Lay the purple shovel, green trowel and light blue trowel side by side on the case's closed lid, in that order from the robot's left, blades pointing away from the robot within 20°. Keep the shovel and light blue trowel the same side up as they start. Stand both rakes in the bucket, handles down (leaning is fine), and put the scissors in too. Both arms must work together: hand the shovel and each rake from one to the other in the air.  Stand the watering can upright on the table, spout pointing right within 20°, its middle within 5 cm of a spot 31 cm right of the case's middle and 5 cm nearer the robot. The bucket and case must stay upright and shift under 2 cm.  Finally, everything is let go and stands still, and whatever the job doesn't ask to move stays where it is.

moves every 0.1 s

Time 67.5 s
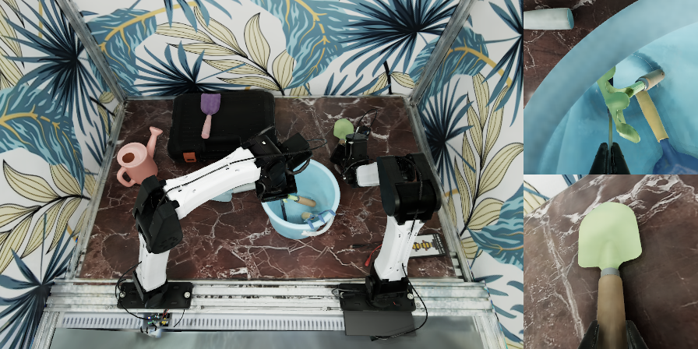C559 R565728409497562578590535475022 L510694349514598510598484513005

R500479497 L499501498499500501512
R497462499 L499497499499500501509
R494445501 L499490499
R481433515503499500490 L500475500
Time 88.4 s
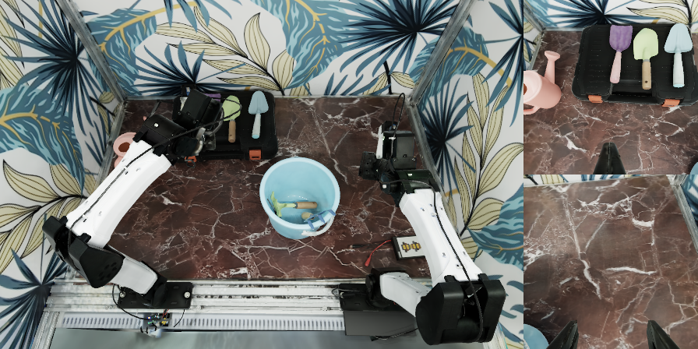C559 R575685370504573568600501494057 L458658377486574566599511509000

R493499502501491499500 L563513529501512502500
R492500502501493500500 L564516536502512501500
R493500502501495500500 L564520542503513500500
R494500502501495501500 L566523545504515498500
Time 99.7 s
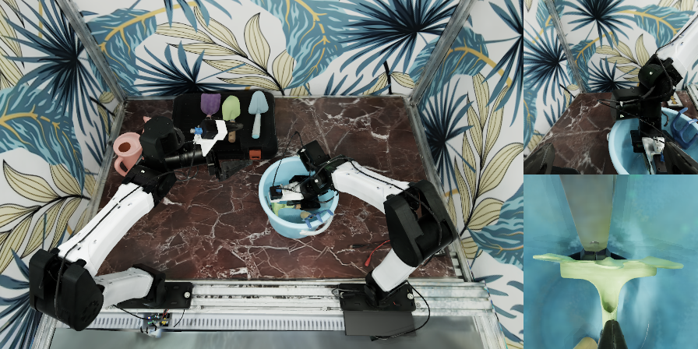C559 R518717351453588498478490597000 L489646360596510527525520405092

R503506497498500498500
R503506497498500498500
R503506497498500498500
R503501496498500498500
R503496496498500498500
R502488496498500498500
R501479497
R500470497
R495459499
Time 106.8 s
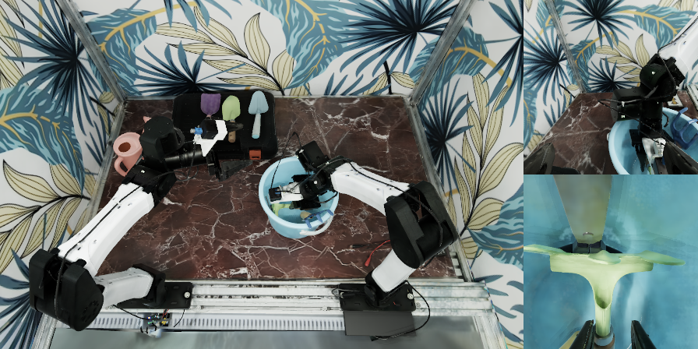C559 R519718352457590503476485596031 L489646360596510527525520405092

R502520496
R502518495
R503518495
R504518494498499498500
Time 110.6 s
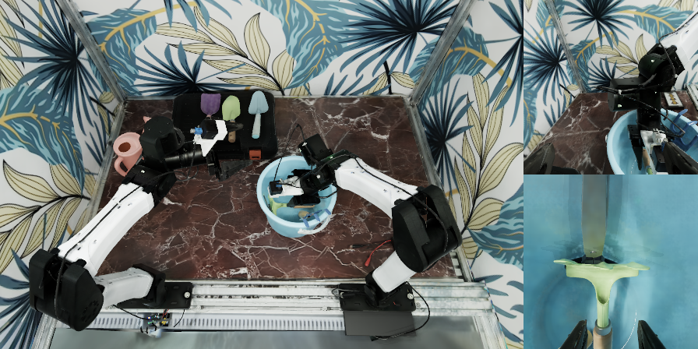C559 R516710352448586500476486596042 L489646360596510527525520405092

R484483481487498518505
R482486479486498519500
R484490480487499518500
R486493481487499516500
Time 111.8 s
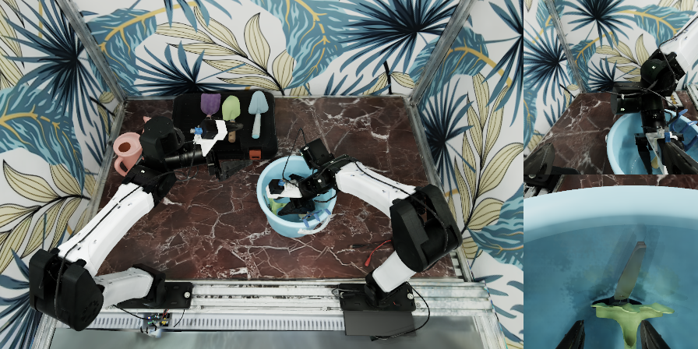C559 R509707344431570485477498597046 L489646360596510527525520405092

R500496500
R500496501
R500497500
R500497500
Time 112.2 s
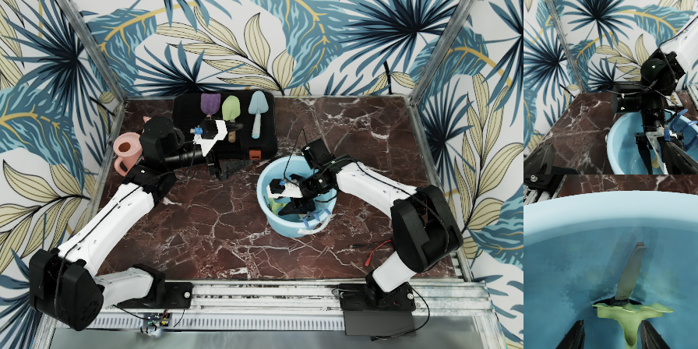C559 R509706344430570485477498597046 L489646360596510527525520405092

hold
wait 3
R499501501
R499502501
R498502501500500500506
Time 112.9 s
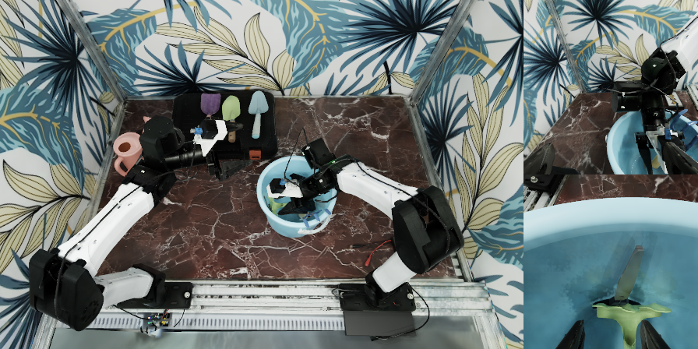C559 R509706344429569486477497597048 L489646360596510527525520405092

R498502501500500500506
R496503501
R495505500
R493507499
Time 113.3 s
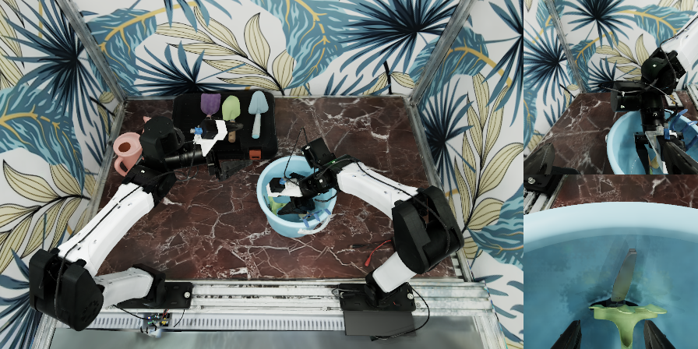C559 R509705345429569487478496597052 L489646360596510527525520405092

R491509498
R491510498
R492510499
R495511500
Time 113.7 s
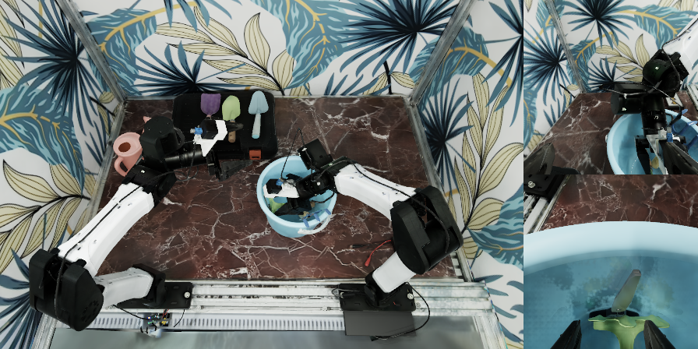C559 R506705344428568487477495597052 L489646360596510527525520405092

R497511500498500497500
R499511500498500497500
R499510500499500497500
R499509500
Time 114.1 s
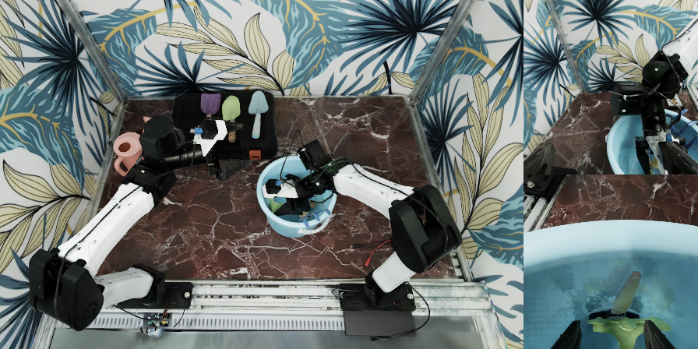C559 R506706344428568486477496597052 L489646360596510527525520405092

R499508500
R500508500
R500505501
R500503501
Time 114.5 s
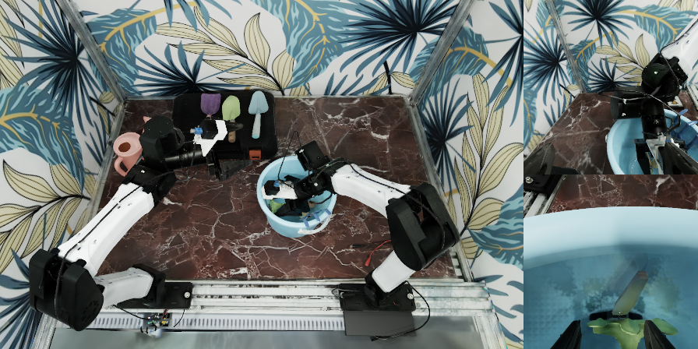C559 R506708344429569486477497597052 L489646360596510527525520405092

hold
hold
hold
hold
R499500499 L486506502497495501500
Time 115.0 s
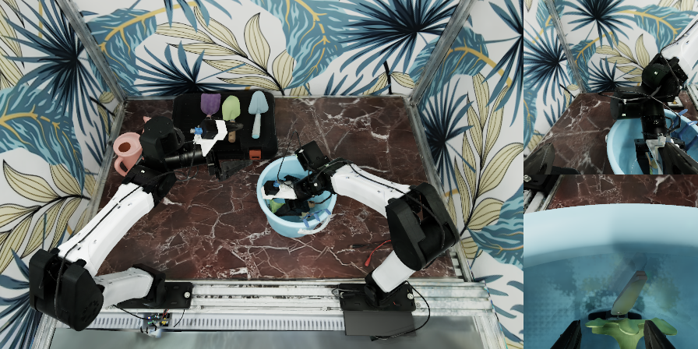C559 R506708344430570486477497597052 L489646360596510527525520405092

R498501499 L472512505494489503500
R498501499500500500495 L451522507489481505489
R498502499500500500495 L436529509485475507489
R499502499 L428537510481472509486
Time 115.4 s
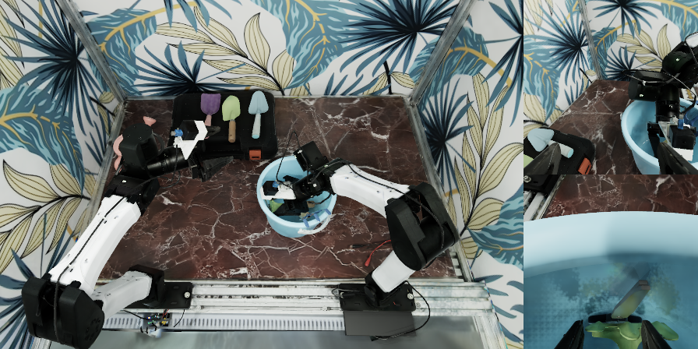C559 R505708344430570486477497597047 L473649362588515545543515411080

L427543510479471509492
R500501500499500500479 L427548509477472509488
R500501500499500500479 L426551507476472509492
R500500500500500500486 L426550506476472509488
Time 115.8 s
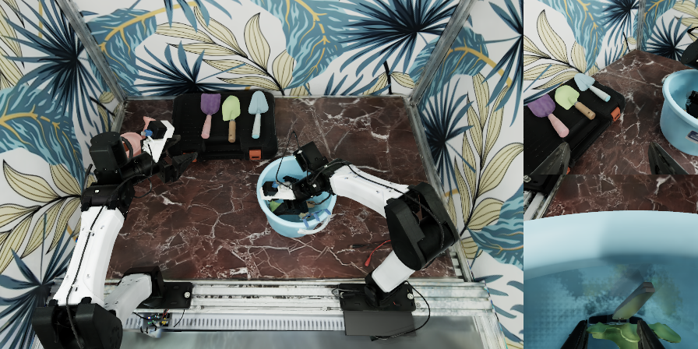C559 R505708344430570486477497597041 L448660367566533568570505429065

R500501500500500500487 L427547504477472509492
R500500500500500500487 L427542504479472509488
L426539506479472509492
R500497500 L425535507480472509488
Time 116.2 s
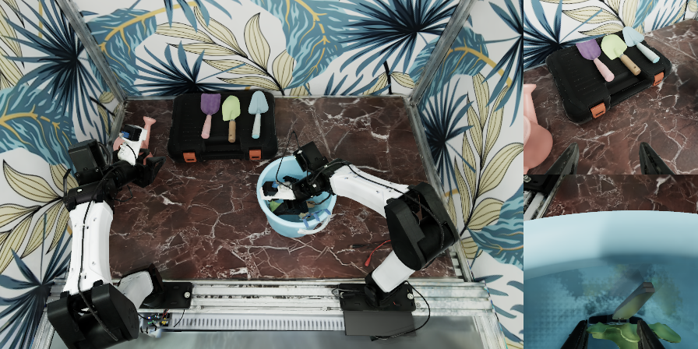C559 R505709344430570486477497597041 L424673369539553576589499455050

R500494500 L424534507481472509492
R500489500 L423533506482471509493
R499483500 L422532506482471510500
R499477502 L426532508483472510500
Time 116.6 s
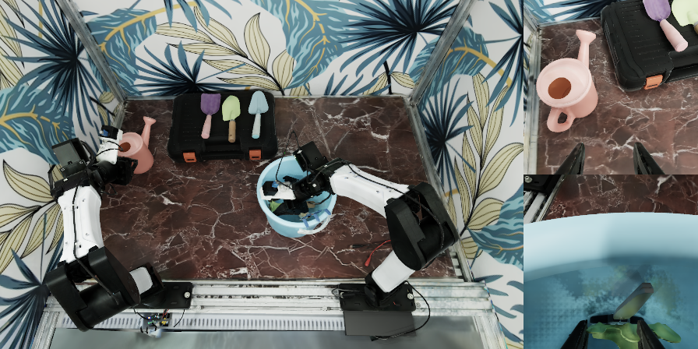C559 R505708343430570485477498597041 L401684372511569571599502483042

R498473503 L429532509484473509500
R498473503 L444536512489479507500
R498474502 L457537516493484506500
R499478501 L473533518498490504500
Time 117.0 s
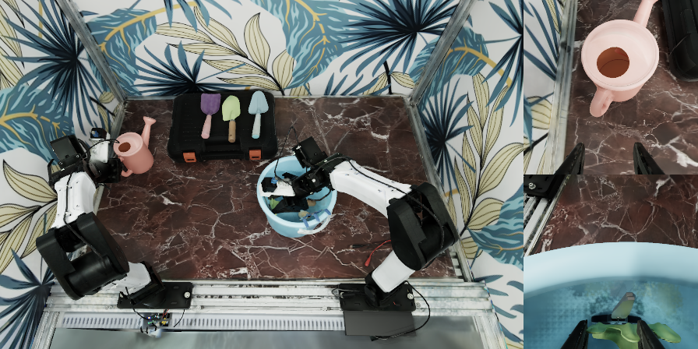C559 R505705344431570484477500597041 L385697376493579561600507502042

R499480501503500502490 L483531518500494503500
R499481501503500502490 L490521511501496501500
R498481502504500502490 L494511508
R498480503504500503490 L497504505
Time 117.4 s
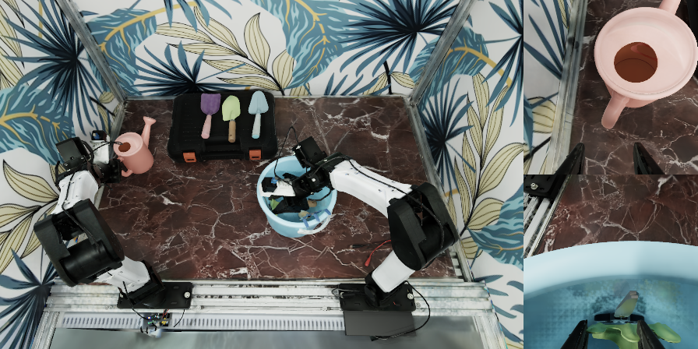C559 R505705343431571483477501597041 L382702378489579561599510506042

R497480504505500503490 L499503504
R498483503504500503490 L500505502
R498490502 L501506501
R500498500 L501506500
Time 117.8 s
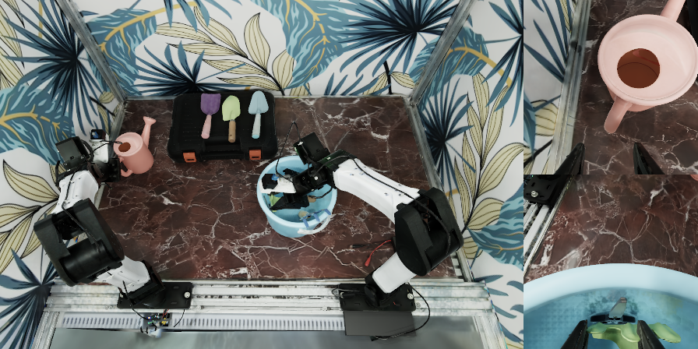C559 R505700344430570486478497597041 L382702379488578562599510507042

L501506500
L501504499
hold
hold
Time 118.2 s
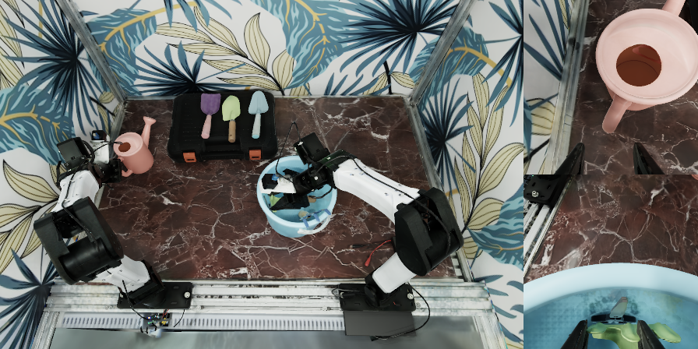C559 R505700344430570486478497597041 L382703379489578561599509507042

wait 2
R499494500 L500503504
R499487499 L499507508
R498474499 L498513513
R498466499 L496516516
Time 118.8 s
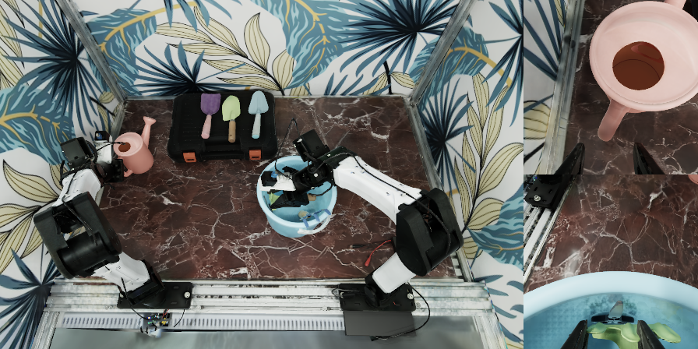C559 R504697345430570486477497597041 L382706381490579560599508506042

R498459498 L494513517
R499457496500500498490 L494510517502499502500
R498455494500500495490 L494503515503499502500
R497454494500500492490 L494499513503499502500
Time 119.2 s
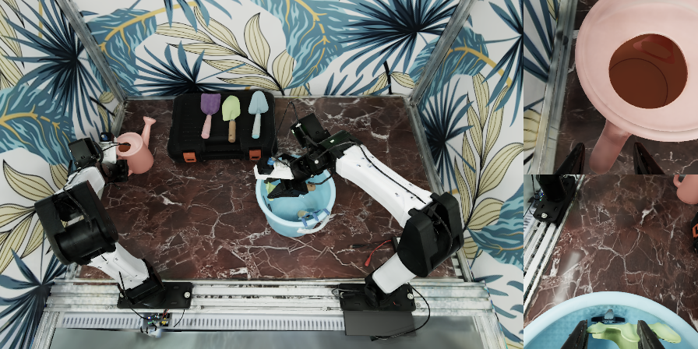C559 R502681345430570487477495597041 L382713384490580559600508506042

R498454496500501489490 L494495509503499502500
R500460499499502485490 L494493507503499502500
R509472507497504481490 L495492506502499502500
R518480512496505478490 L496493506
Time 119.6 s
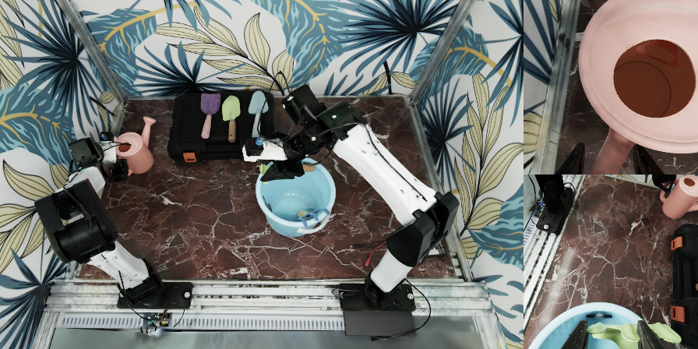C559 R499661348435575492477491597041 L381713385489580560599509507042

R537492518494511479490 L497493505
R552501520493515480490 L497493505
R568513522491522483490 L497493505502500501460
R572516525491526486490 L497495504502500501460
